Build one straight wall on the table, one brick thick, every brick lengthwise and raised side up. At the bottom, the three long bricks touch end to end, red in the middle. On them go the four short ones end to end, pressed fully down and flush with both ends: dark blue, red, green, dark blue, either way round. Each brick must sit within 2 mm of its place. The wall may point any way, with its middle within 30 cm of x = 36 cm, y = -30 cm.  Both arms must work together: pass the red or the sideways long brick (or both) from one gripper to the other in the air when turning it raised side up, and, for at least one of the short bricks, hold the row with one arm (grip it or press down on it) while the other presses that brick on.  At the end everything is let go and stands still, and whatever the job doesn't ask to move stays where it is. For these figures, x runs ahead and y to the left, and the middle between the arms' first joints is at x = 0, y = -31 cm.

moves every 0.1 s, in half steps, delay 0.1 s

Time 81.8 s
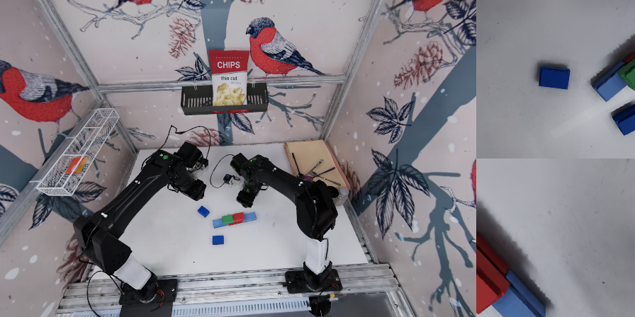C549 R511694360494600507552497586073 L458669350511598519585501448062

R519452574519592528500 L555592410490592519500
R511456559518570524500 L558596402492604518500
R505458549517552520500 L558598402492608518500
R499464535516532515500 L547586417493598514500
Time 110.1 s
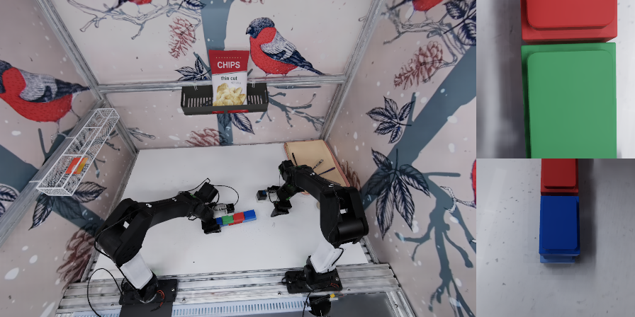C549 R533703353454588489479501598073 L476716341537593506520499402073

hold
hold
hold
hold
L500500500500500500460
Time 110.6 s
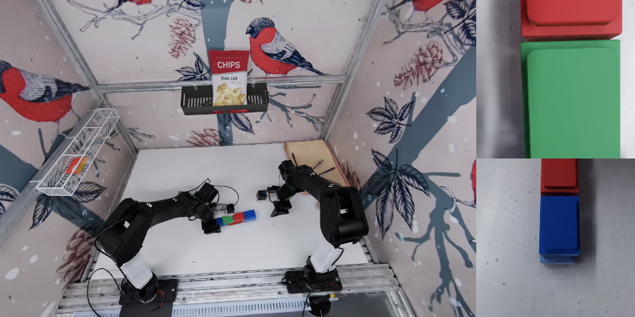C549 R533703353454588489479501598073 L476716341537593506520499402073

L500500500500500500460
L500498500500500500473
L500500500500500500494
hold
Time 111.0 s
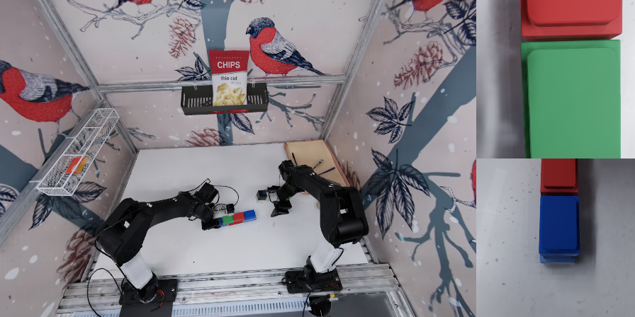C549 R533703353454588489479501598073 L476716341537593506520499402032

hold
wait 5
L500500500500500500540
L500500500500500500540
L500500500500500500523
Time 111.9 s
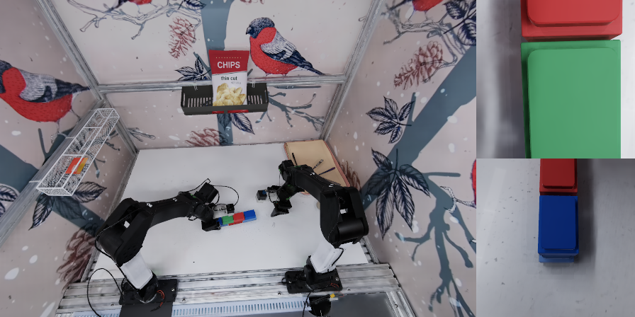C549 R533703353454588490479501598073 L476716341537593506520499402059

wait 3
L506500500
L510498502
L526498506
L540496510
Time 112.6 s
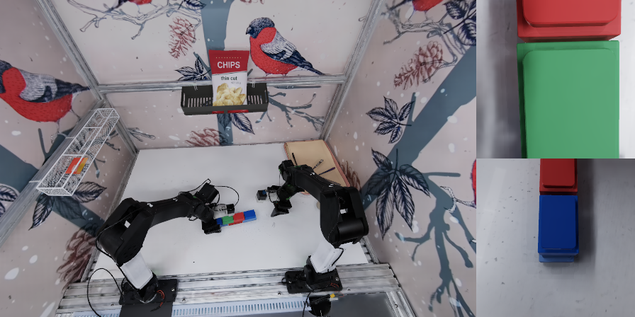C549 R533703353454588490479501598073 L476717340536593506520498402071

L553492515
L554492517503498497500
L543490516
L531492515
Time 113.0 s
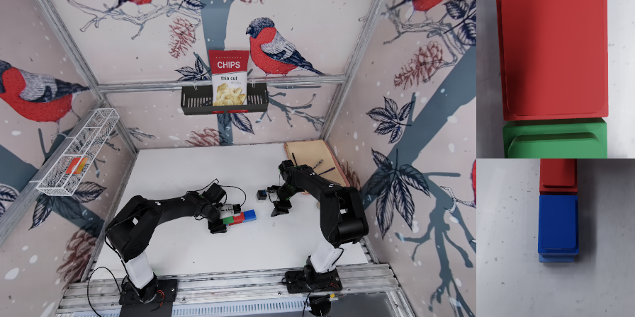C549 R533703353454588490479501598073 L483717341536593505519498402071

L520492514
L513492512
L512492511
L511492509
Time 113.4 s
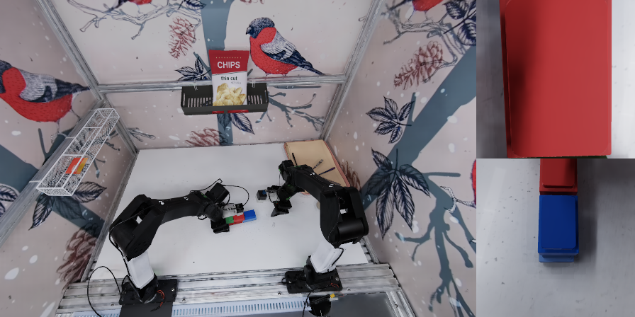C549 R533703353454588490479501598073 L485717342536593506520498402071

L511492509
L509492511
L508492509
L505492506
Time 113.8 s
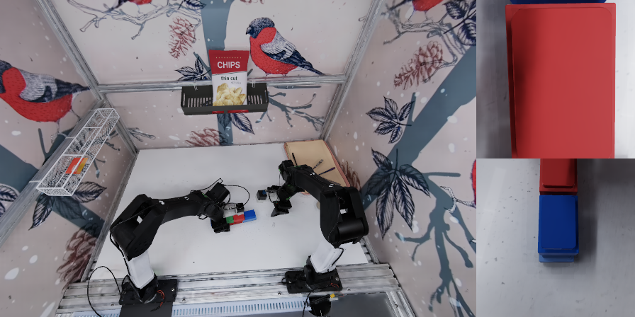C549 R533703353454588490479501598073 L485717342536593506520498402071

L503496503
hold
hold
hold
L500498500500500497460
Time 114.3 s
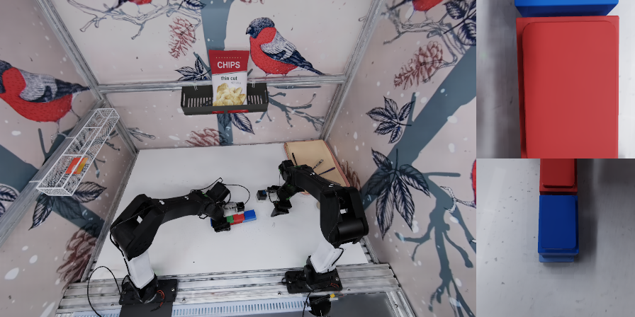C549 R533703353454588490479501598073 L486717343536593507520499402071

L500498500500500497460
L500498500500502497476
hold
hold
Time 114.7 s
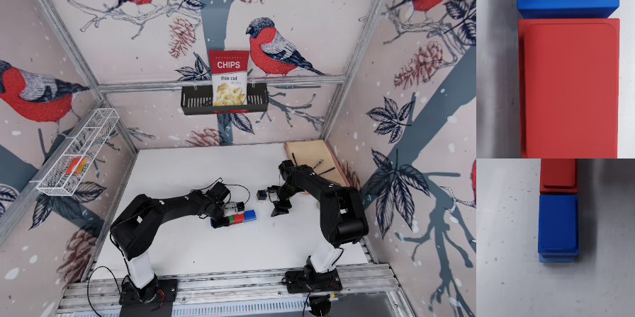C549 R533703353454588490479501598073 L486717343537593507520499402032

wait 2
L502500496
L502500496
L499500496
L499500496
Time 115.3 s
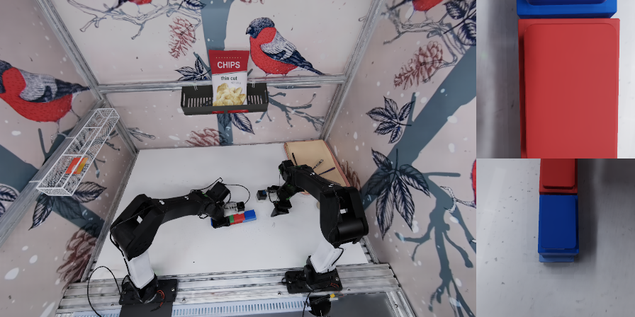C549 R533703353454588490479501598073 L487716343538592507520499402032

L499500496
hold
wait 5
L497500500498498501540
L497500500498498501540
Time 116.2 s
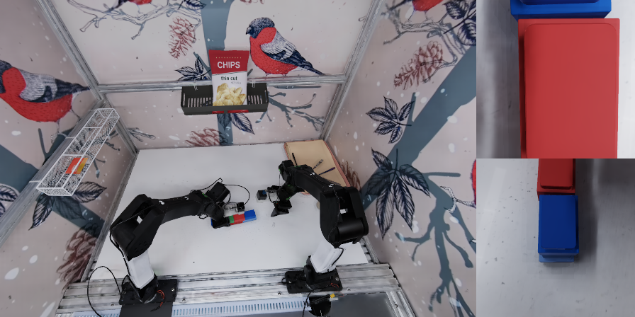C549 R533703353454588490479501598073 L487717343538592507519499402032

L497500500500498503523
hold
hold
L498498504
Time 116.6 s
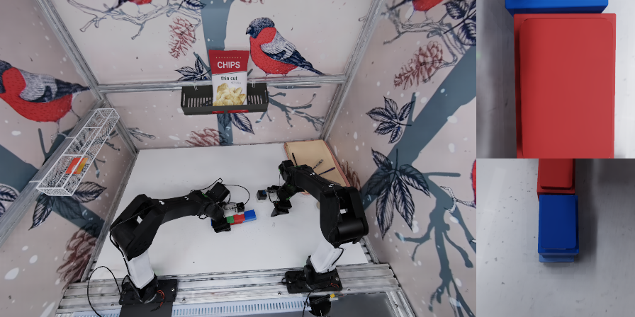C549 R533703353454588490479501598073 L486717342538592506519498402071

L491498502
L483498502
R490500498 L461496497
R480498496500500497500 L441498493
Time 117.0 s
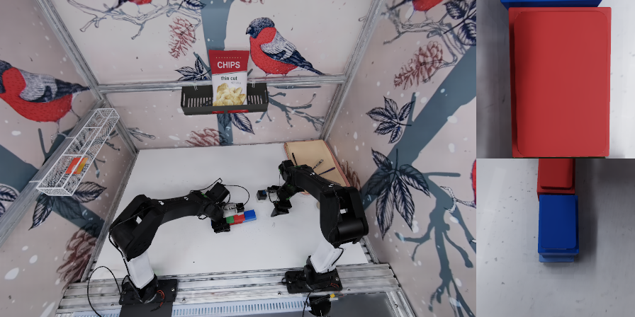C549 R533703353454588490479501598073 L485717342537593506520498402071

R452498494500500494500 L418498491
R427496489501498492500 L412498486
R395492485504500489500 L409498483502506499500
R378492484504504486500 L409498481500508497500
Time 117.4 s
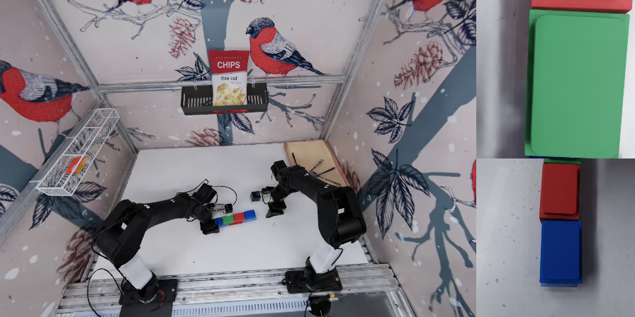C549 R525703351457590488477502597073 L472716340536593508523499403071

R383494484504508489500 L419500480500510497500
R395496488505512490500 L428502478500510497500
R431498496505514493500 L450502479500510497500
R452498502505512496500 L466502482497510497500
